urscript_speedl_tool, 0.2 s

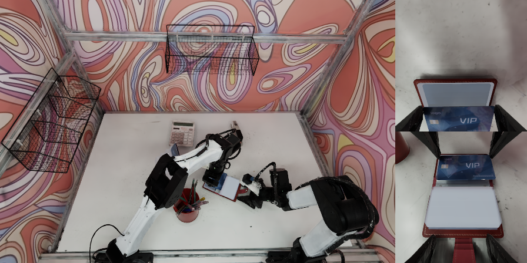R 200 878 382, -74 59 33, 41 1 91, 60. L 81 853 442, -4 100 3, 40 -1 91, 85. Camera 891, 1 77 63, 100 -1 0

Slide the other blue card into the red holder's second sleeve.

speedl(in_tool([0.000, 0.000, 0.000, 0.00, 0.00, 0.00]), a=5) # right
rq_move(92) # right
speedl(in_tool([-0.001, -0.001, -0.004, 0.01, -0.01, 0.01]), a=5) # left
rq_move(35) # left
